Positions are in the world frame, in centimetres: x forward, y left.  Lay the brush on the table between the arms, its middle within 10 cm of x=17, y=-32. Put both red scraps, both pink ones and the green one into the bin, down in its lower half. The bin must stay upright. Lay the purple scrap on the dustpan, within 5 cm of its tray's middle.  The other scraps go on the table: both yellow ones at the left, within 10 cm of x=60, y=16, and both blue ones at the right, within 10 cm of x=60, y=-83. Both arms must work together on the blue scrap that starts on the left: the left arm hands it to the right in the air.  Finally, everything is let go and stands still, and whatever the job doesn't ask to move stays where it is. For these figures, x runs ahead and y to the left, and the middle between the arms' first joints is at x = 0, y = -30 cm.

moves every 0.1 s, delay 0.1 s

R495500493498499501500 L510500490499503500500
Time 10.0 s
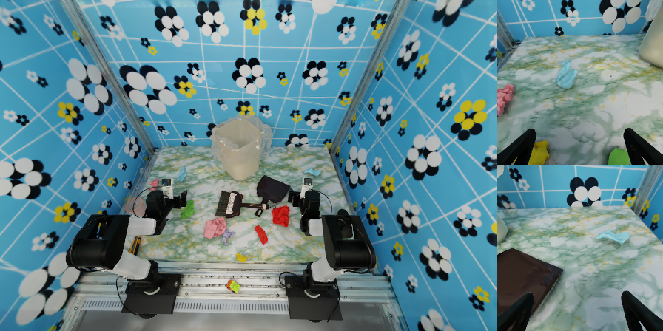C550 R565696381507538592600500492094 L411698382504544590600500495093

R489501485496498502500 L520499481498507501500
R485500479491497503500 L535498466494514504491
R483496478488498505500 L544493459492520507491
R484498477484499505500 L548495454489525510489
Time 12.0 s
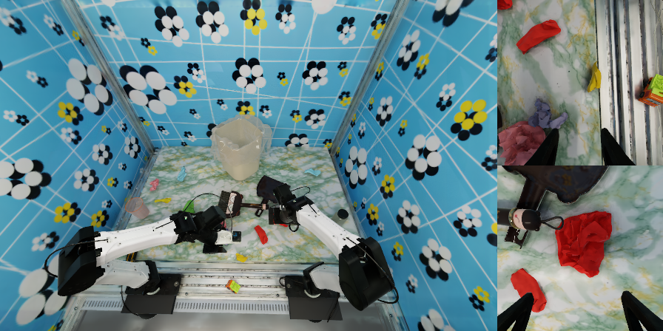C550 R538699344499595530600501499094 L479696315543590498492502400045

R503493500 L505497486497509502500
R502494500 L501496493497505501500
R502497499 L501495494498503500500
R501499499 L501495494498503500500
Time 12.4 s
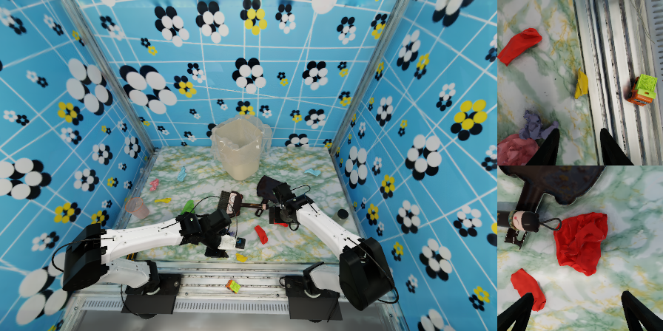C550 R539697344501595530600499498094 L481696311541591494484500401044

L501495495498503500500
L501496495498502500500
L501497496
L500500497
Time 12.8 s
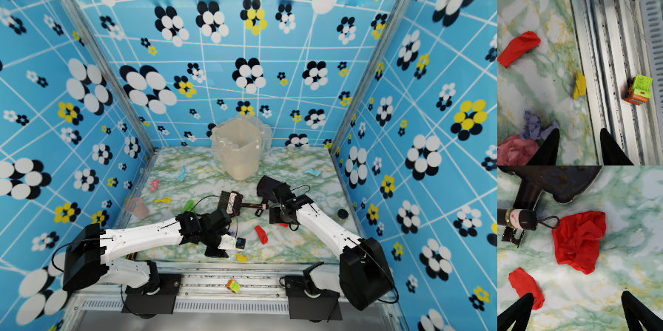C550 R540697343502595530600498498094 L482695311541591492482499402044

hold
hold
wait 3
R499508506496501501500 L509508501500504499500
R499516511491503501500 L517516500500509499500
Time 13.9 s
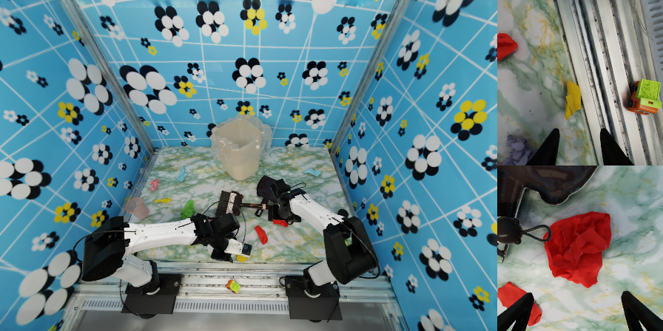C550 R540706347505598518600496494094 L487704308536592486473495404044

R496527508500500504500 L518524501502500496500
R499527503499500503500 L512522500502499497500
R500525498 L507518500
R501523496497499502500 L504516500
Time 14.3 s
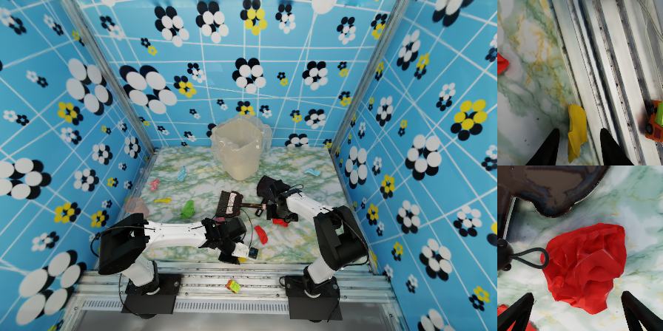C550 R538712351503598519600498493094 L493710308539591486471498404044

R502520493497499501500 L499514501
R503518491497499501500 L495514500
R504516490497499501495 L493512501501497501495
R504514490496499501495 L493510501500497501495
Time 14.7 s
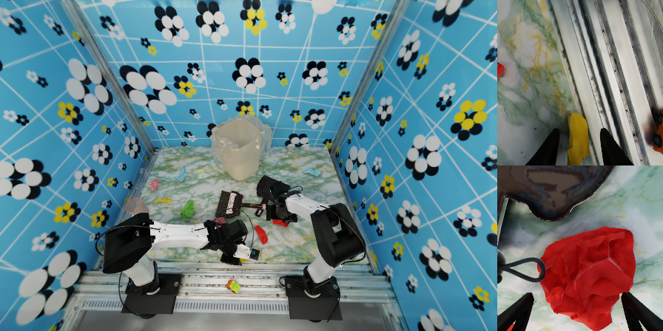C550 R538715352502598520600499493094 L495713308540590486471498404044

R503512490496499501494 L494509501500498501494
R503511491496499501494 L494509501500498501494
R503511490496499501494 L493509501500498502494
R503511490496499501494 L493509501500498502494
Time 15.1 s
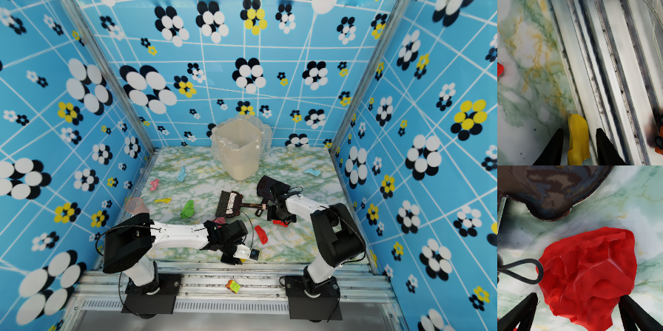C550 R538715352502598520600499493085 L495713308541590486471499404036

R503510491496499500494 L494507501500498502494
R501506495497499500494 L497504502501498501494
R501504496498499500494 L499501502501498500494
R501504496498500500494 L499500502501499500494
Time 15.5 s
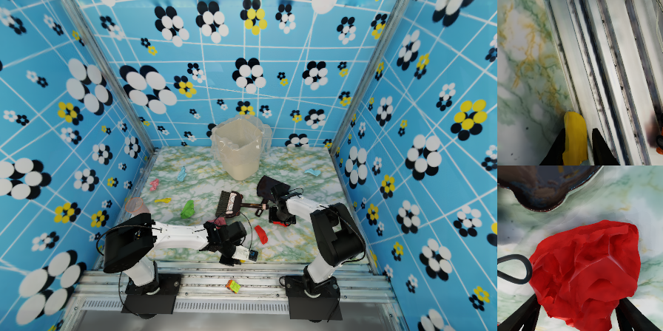C550 R539717351502598519600500494076 L493715307540591486472498404027

R501504496498500500494 L499500502501499500494
R501504496498500499494 L500499501501500500494
R501504496498500500494 L500499500500500500494
R501504496498500500494 L500499500500500500494
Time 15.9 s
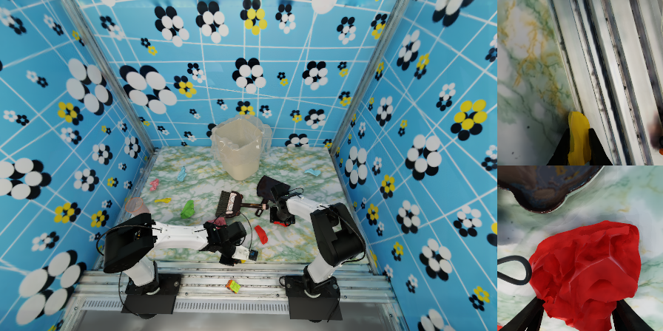C550 R539717351501598519600500494069 L493715308540591487472498404019

R501504496498500500495 L500499500500500500494
R501504495498500500495 L500499500500500500494
R501504495498500500507 L500499500500500500495
R501504495 L500499500500500500507
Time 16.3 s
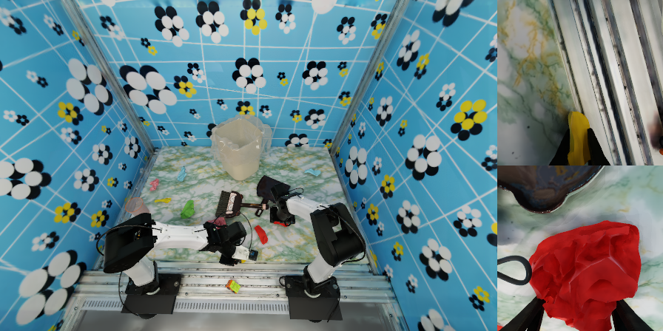C550 R539717351501598519600500494068 L493715308540591487473498404016

R501491494 L497486500
R501478492 L494474501
R501479492 L495474501
R501479495 L499478502
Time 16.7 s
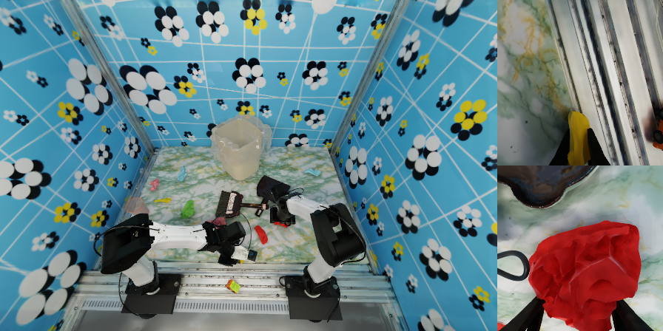C550 R539717350502598518600499494068 L492715307538591487473498404017

R499482502 L502486503
R498484505 L501492502
R497484507504501500500 L502491502
R497484508504501501500 L503491503
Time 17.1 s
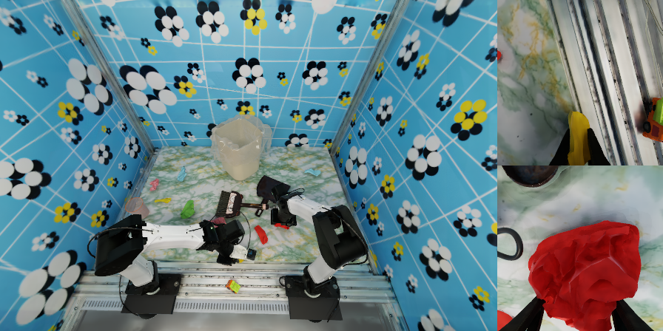C550 R540715347502599513600499494068 L491711307538592487473497404017

R498486507504501501500 L504491503
R500492504 L504492502
R500498501 L503495501
hold
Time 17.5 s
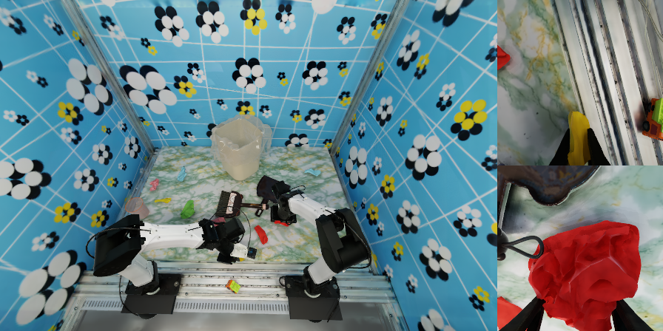C550 R539711349501599517600500494068 L491709308539591487473498404017

hold
hold
hold
R503491494 L495486500
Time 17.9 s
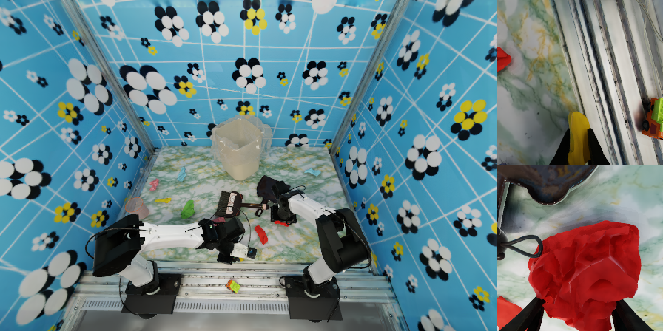C550 R539711349501599517600500494068 L491709308539591487473498404017

R505482488501499499500 L490473500500498500500
R508464477504498500500 L479453505500494500500
R510451468506496501500 L469443509499489500500
R507443469508494502500 L453456524498479503500
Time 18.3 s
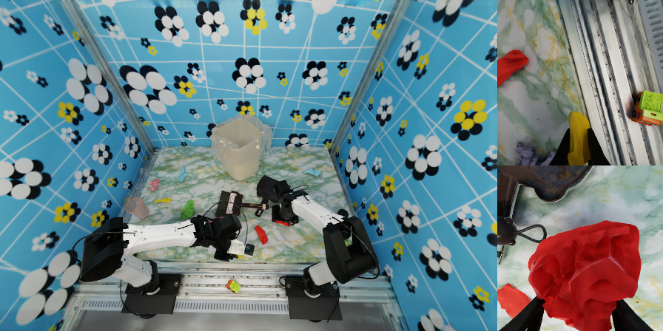C550 R540704346500598521600502494068 L489698310543590490475501403017

R504444472509491502500 L440475534496471505500
R495446492510489502500 L433498543495464507500
R486446511512488503500 L433510546494461507500
R479449528514488503500 L434518546494460507500
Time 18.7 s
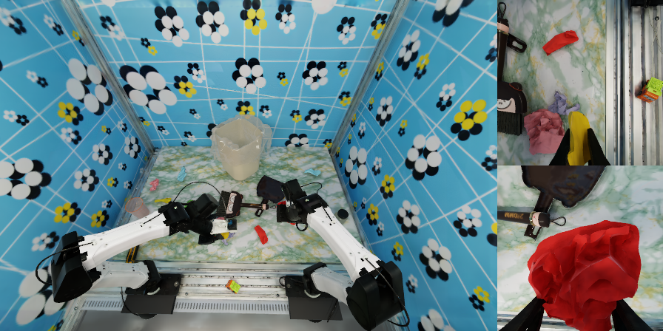C550 R540683341493593535600507500068 L473685324546589504506502400017

R474452536515488503500 L436519547494459506500
R472455541515488503500 L438517549496460504500
R470454544517488504500 L439515549496460503500
R469450548519489505500 L440514550497462502500
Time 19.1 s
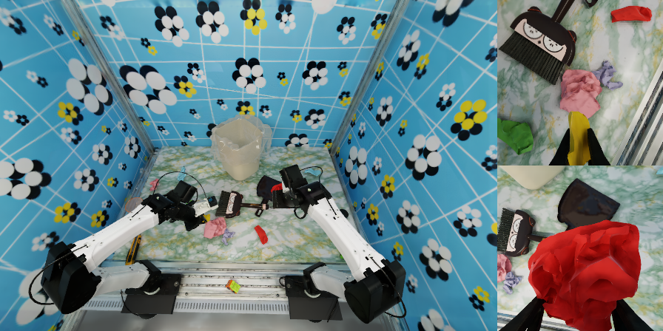C550 R534667352487587547599509510068 L453687342538590520548499412017

R466447549521489506500 L442515553497463502500
R464445551522489506500 L444514556498465502500
R464444552523488506500 L445509561500467501500
R464444553524489506500 L445505563502469501500
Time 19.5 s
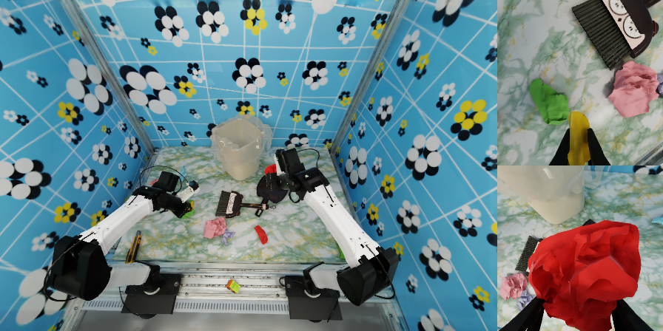C550 R527653366481577560598510519068 L433690357526592529578497438017

R463443554525489506500 L444505564502470501500
R461447557525489506500 L443507563502472501500
R459450559526489506500 L443508562502473501500
R459459558525490506500 L442509561501474501500
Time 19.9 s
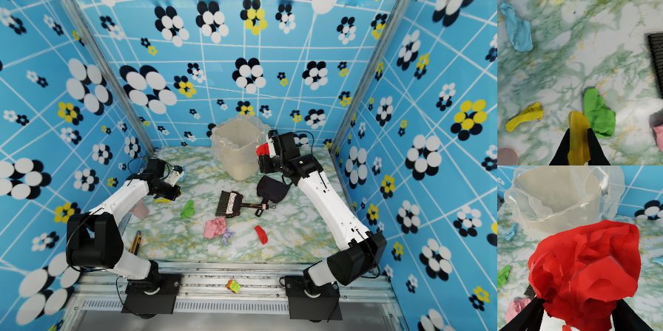C550 R519639381474564572596508528068 L415691376516592536594498465017

R461464555524491506500 L441509560501475501500
R462468554524492506500 L441510559501477501500
R462468554524492506500 L441511557500477501500
R462471554525492506500 L441513556499479501500
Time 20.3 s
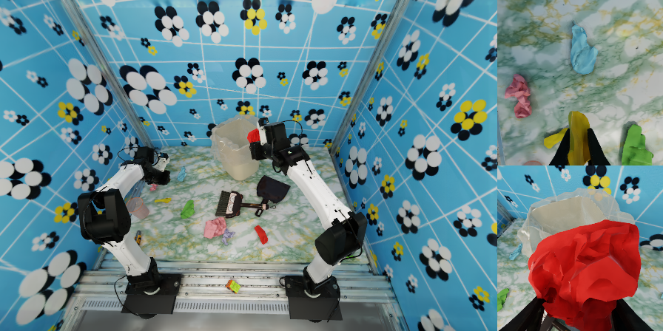C550 R511635395469554578594506533068 L399691394507591540599498486017

R462473553525493506500 L441515553498479500500
R462475552523493505500 L446521548497482500500
R462474552522494505500 L452527544496484499500
R464479550519494505500 L466537538495489499500
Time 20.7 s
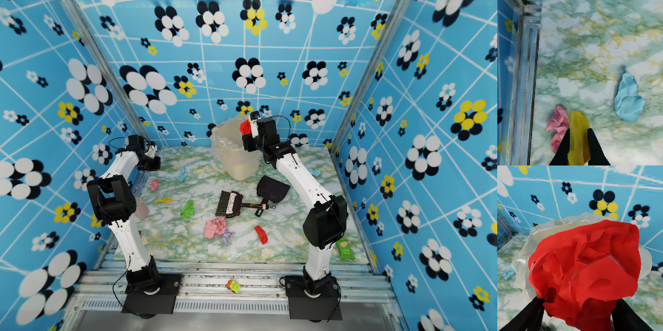C550 R502635413465541584593502538068 L378691417498589545600499507017

R467487546517495505500 L477545534494492499500
R471498538511495503500 L488550522494495499500
R475504531506496501500 L494551514494497499500
R478508525501496499500 L497545505494497500500
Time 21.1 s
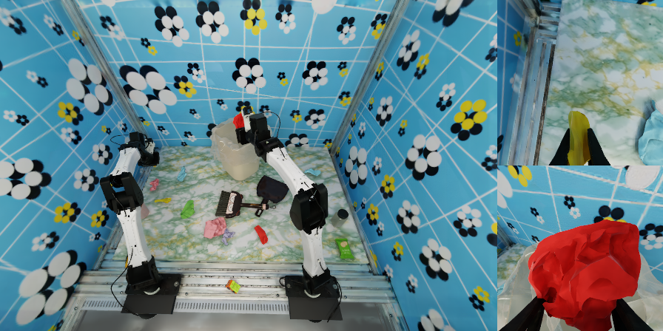C550 R495638427463534586592501539068 L371700429496590544599498513017

R481513520497496497500 L497537506497497500500
R483519514495496497500 L497530505498497501500
R485526510494496496500 L497528507
R488523505495496497500 L498525506
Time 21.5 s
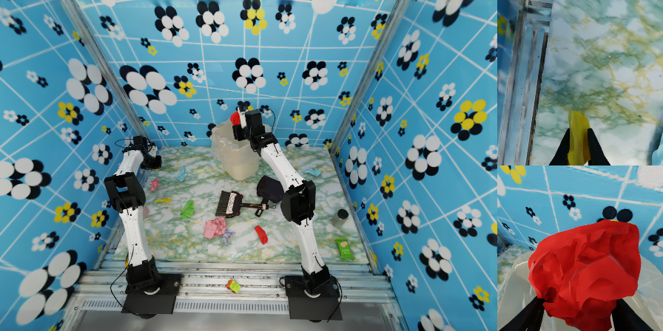C550 R491641434463537585592500540068 L371707429496591541599498513017

R490514503498496498500 L498523505
R491504501501497500526 L499520503499498501527
R491497501503497501526 L498518503499498501527
R490495502504497501515 L499518503499498501516
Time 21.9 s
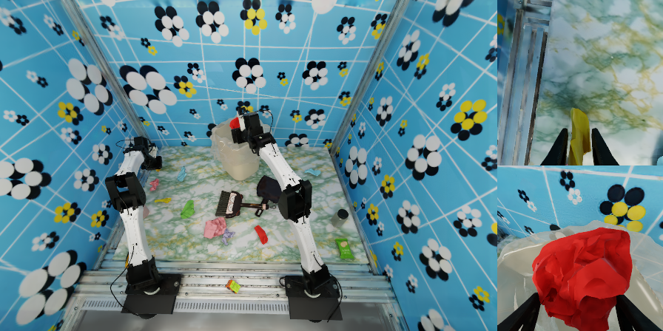C550 R491647435464544583592500540085 L370709430496591541599498514034

R490495502504497501500 L499518502
R491495502504497501500 L499517501
R493495503504497501500 L499513500
R496495504503498501500 L500508499
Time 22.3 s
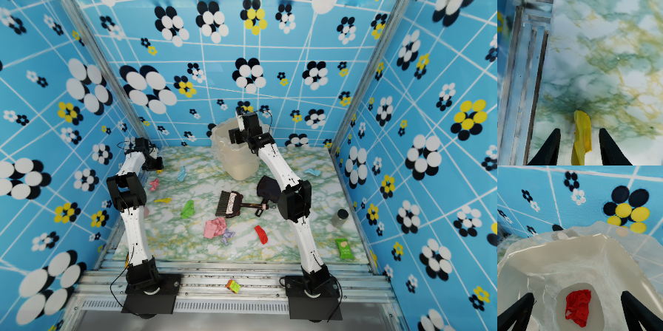C550 R489647434463543582591499542093 L369712431495591541599499515042

R498497503 L501503499
R500498502 L501502499
L502502498
L502502498
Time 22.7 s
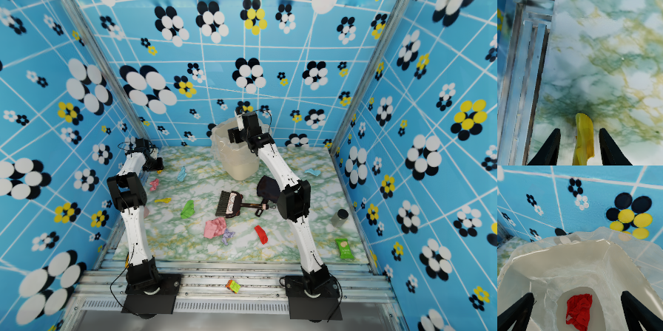C550 R488646435461541583590499543093 L369713431494591541599499516042

L502501498
L501499500
L501498501
L501498501
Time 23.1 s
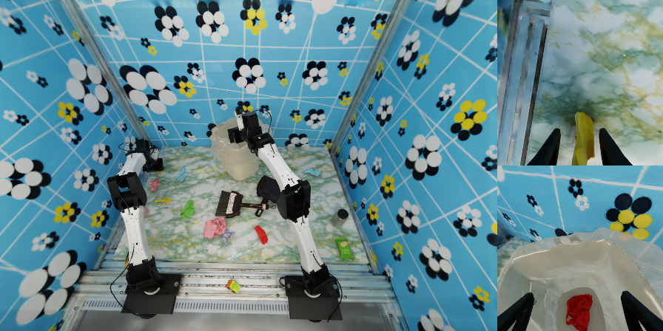C550 R488646435461541583590499543093 L369714430494591540599499516042

L501498501
L501498501
L501498501
L501498501
L501498501
L500498500
L500498500
L499498500
hold
L499498500
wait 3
R505491490 L500489498
R510481480 L500479496
R519469458 L501461489499496499500
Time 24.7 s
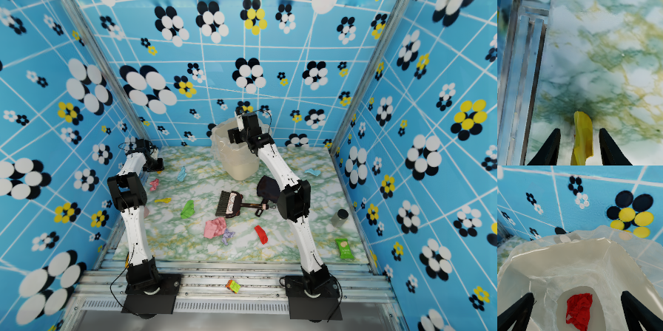C550 R489648435461543582590499543093 L370714430495592540599499516042

R525446440503500502500 L503445484499493499500
R530438427501500503495 L505437478498483497500
R528440424498501503495 L506431475497475496500
R525471421488501499494 L513441468496468496500
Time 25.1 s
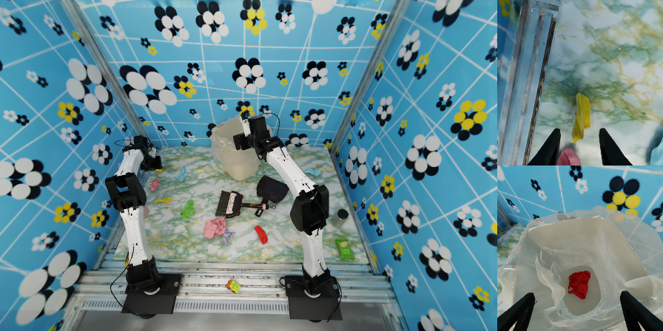C550 R497640417462547580590500543090 L370705426494593535597498524042

R523507419477501495500 L519456460494464496500
R521541421469502491494 L524476449492462496500
R522560422465502489495 L525488447493461498500
R521569424464503488494 L524497447495460500500
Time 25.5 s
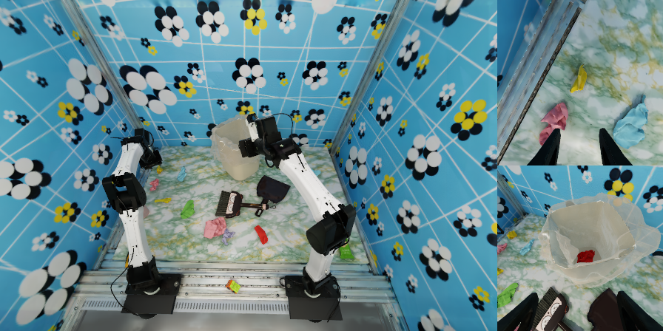C550 R502635394463559571590505543083 L377694416487596526585497553042

R521569427466503488495 L522499451497459503500
R520567430468504488494 L521499454501459506505
R520566431469504487495 L520499456503459508505
R519564433471504486494 L520500455505460510500
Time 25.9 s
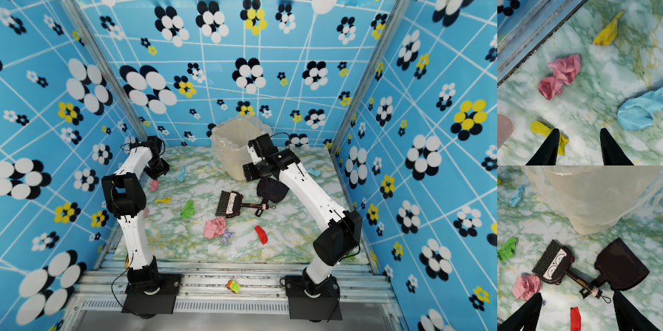C550 R506654376470581551591508541076 L385696402480597513565503576044

R519563433471503485495 L519499456507461512500
R520562433472503484494 L519501455508465512500
R521561434473503483500 L519501454509469513500
R522560434476501483494 L513500460508478511500
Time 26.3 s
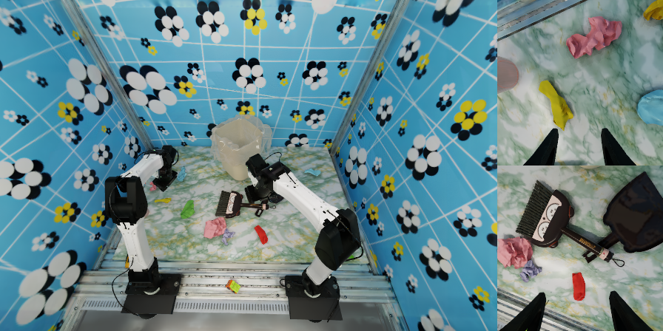C550 R510677355484596522593507537067 L396700386467594506533506594047

R521559435479500484495 L509498467507486509500
R519549445485498487495 L500496479505491506500
R515536457492498492500 L495495487503494505500
R509517476497499497500 L493495491502496504500
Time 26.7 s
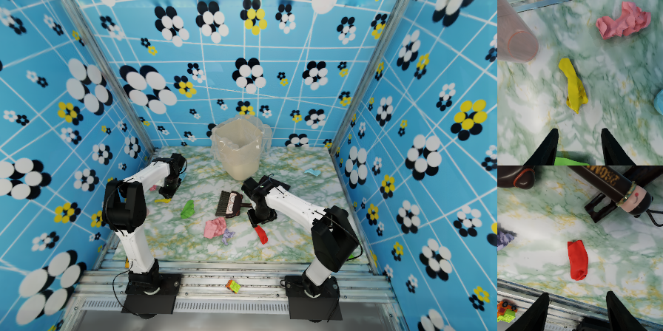C550 R514696336499600501592501539060 L401701379461592507520502598047

R506505488 L493495490500497504500
R504499495 L493496489499498504500
R506499493498501497500 L494496488499499503500
R508500491497501497500 L495496489499499503500
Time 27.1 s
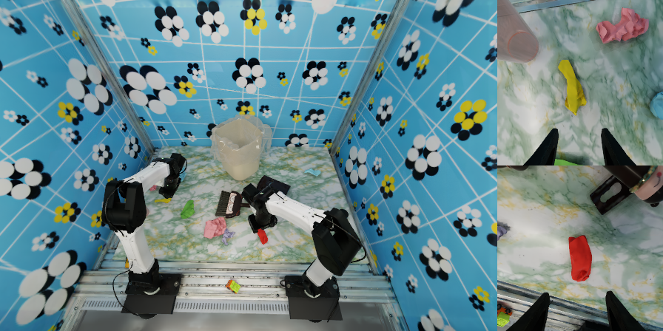C550 R514699334498600502592501540060 L401701379460591508518500598047

R509500491497501496500 L496496493
R508500491497500496500 L498498497
R508500491497500496500 L499501497
R506500493498500497500 L500501497
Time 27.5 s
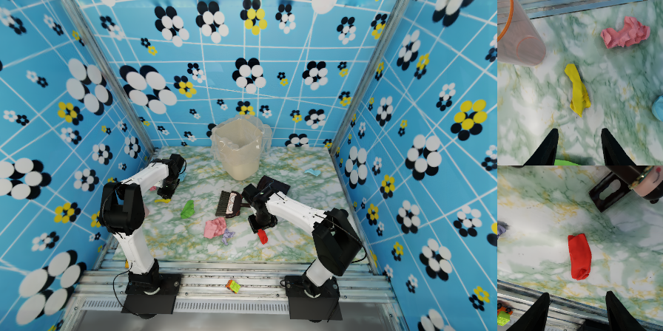C550 R515699333499600501592501539060 L400699377458590508517500599047

R505500496 L500502498
R503500499 L500501498
hold
hold
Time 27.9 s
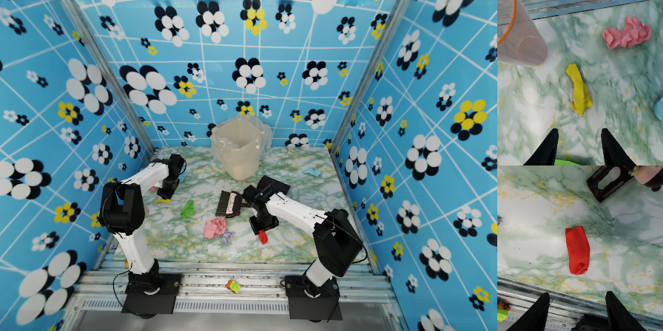C550 R516699331500600499592500539060 L400699377457590507517500599047

hold
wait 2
R499514501500498500500 L499513503500497499507
R500527502500497500500 L497526505500494499507
R499539502500496500500 L493538506500493500505
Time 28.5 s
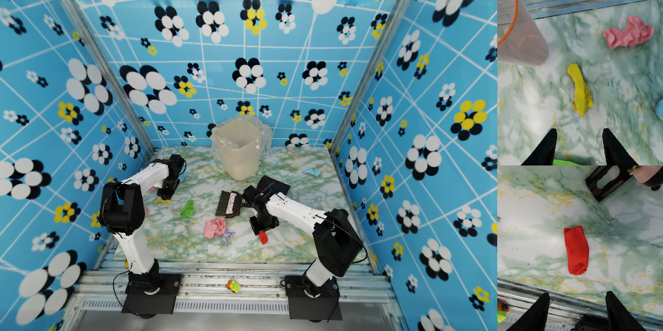C550 R517700331501600499592499539060 L400700376457590507516501599051

R497545505501496501500 L490548508499494500500
R494540508501497502500 L488544507499496500500
R493532509502498503500 L488534508501497499500
R491522510503498503500 L490524508
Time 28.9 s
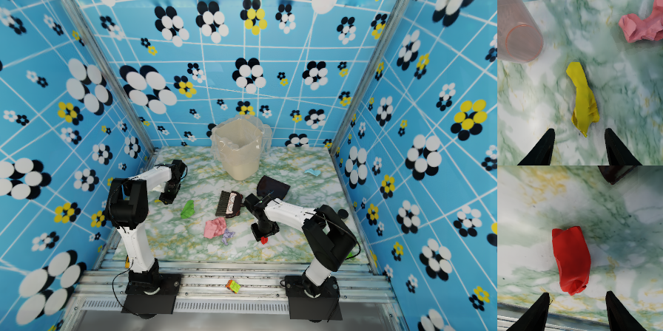C550 R518712329503600497591498541060 L397711376457590502512503599054

R492518508502498503500 L492520508
R496515505 L495519505
R499514503 L498519502
R499510501500499501495 L499517500499501500495
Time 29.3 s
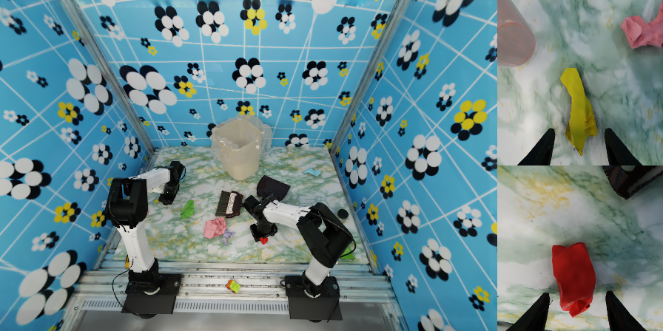C550 R517716331501600500591499541060 L395714378457590504510500599054

R498508502500499501495 L499514501499501500495
R498506502500499500494 L499512502499501500494
R498506502500499500494 L499511503499501500494
R499506502499499500494 L499511502498501500494
